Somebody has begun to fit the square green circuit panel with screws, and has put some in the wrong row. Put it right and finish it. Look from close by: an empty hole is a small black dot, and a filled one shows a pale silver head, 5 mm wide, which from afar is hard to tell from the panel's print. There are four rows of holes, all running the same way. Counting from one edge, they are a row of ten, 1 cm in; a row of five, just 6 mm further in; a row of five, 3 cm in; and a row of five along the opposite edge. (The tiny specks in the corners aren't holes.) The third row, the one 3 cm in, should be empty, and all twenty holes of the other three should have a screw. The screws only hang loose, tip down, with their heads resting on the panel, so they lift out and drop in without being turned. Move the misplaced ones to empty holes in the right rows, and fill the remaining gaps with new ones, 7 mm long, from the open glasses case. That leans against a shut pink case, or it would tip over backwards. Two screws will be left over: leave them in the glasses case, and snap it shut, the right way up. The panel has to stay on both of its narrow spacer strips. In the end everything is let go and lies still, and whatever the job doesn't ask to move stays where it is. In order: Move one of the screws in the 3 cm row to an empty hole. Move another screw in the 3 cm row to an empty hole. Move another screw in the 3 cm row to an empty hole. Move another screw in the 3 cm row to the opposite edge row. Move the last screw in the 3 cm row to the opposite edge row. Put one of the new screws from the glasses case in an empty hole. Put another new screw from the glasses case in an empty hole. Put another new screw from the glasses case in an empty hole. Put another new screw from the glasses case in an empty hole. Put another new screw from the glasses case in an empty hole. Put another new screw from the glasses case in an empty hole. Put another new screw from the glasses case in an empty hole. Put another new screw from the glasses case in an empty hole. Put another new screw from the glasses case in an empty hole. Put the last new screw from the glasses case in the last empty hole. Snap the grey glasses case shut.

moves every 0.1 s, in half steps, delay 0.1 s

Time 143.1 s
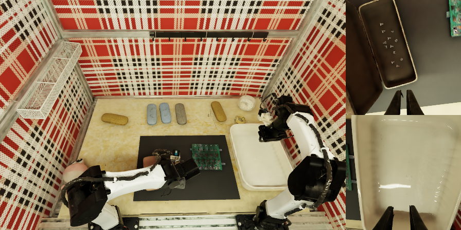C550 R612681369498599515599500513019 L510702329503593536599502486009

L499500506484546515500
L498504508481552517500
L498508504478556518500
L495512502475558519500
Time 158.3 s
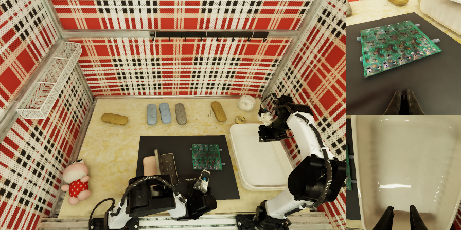C550 R612681369498599515599500513019 L546718336534540585592504461015

hold
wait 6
L500464500495500502500
L500430500488500506500
L503418499475502510500
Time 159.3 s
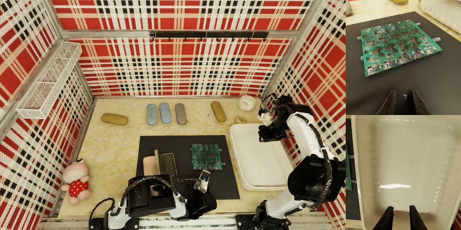C550 R612681369498599515599500513019 L545718335533542585592505461021

L510420498463504511500
L503462495452506521500
L484506492444506533500
L476526486440506537500
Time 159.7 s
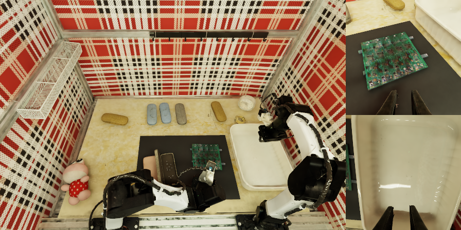C550 R612681369498599515599500513019 L550703337533555577592501460021

L476524482439506535500
L478518481440506533500
L479520479440506533500
L476528477437506534500
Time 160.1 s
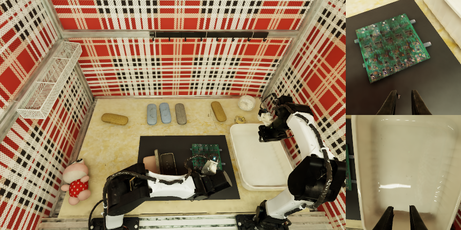C550 R612681369498599515599500513019 L550702337527574562591501459021

L473528474437506534500
L472524471437506534500
L474518472438506532500
L473514469438508532500
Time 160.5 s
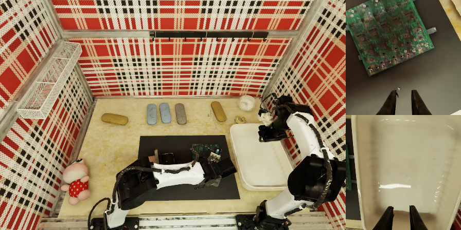C550 R612681369498599515599500513019 L550704338517590541591501458021

L471512468436508531500
L469516467435508533500
L467518466435508533500
L465530467444508528500
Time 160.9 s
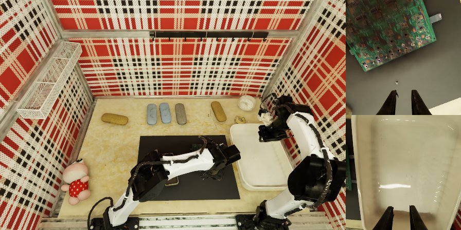C550 R612681369498599515599500513019 L552705338508598517590500457021

L462534468452508526500
L464528469464508520500
L475520474474506512500
L479514479483504507500
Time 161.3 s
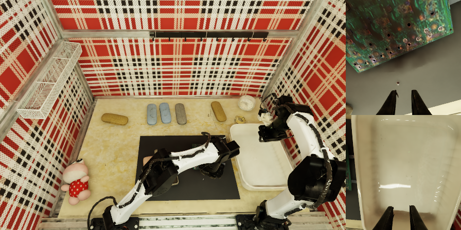C550 R612681369498599515599500513019 L550711337499600500590501456021

L483510485487504505500
L484516488488504506500
L486518491488502506500
L486522493488502506500
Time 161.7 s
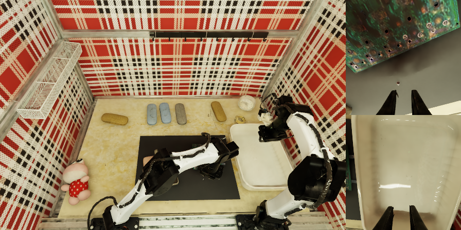C550 R612681369498599515599500513019 L550713337498600498589501455021

L486524493488502506500
L486516493489502504500
L485510490489502504500
L486508489489502504500
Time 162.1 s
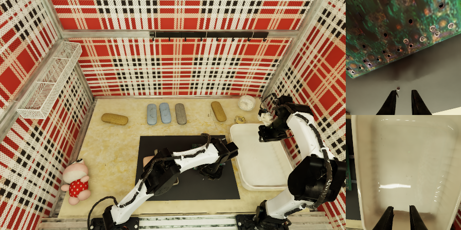C550 R612681369498599515599500513019 L549715337498600497589501455021

L486504489489502504500
L486504489489502504500
L485504490491502505500
L486504491493502505500
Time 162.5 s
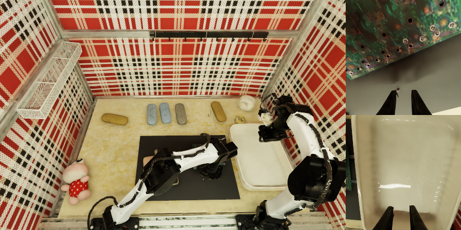C550 R612681369498599515599500513019 L549715337498600495589500454021

L488502492496500505500
L494502495
L497500496
hold
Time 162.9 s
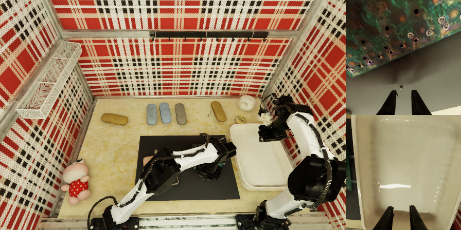C550 R612681369498599515599500513019 L548716336496600493589500454021

hold
hold
L499504502500500500495
L498510504500500500495
L497516507500500500494
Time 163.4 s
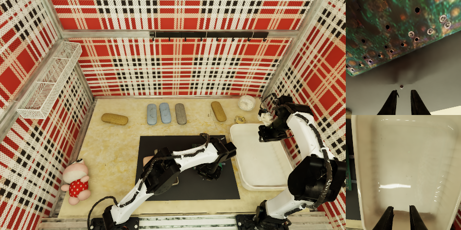C550 R612681369498599515599500513019 L547716336495600493589501454017

L498516508
L502512510
L505506509
L507502508
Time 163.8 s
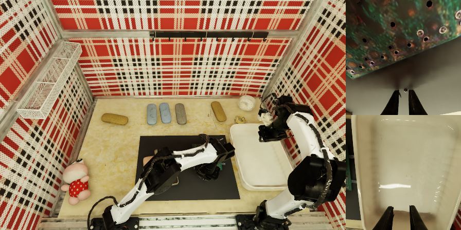C550 R612681369498599515599500513019 L546718336494599492589502454014

L508502506
L508500506
L506500505
L505500504
